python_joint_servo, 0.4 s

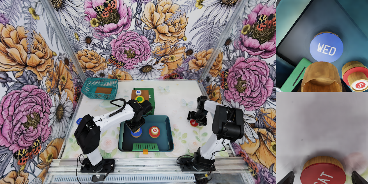R joints -14 102 57 -45 0 12, 279 -373 17, -1 0 -100, -43 -90 0, 82. L joints -50 99 79 -71 0 -92, 196 67 124, -1 1 -100, 67 -74 -1, 50. Camera -133 47 886, 64 1 -77, -1 -100 -2
right.servo_j([-0.244, 1.788, 0.998, -0.794, -0.007, 0.202])
right.gripper.move(0.082)
left.servo_j([-0.871, 1.720, 1.373, -1.231, 0.000, -1.606])
left.gripper.move(0.050)

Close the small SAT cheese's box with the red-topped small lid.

left.servo_j([-0.872, 1.740, 1.388, -1.221, 0.004, -1.607])
left.gripper.move(0.039)
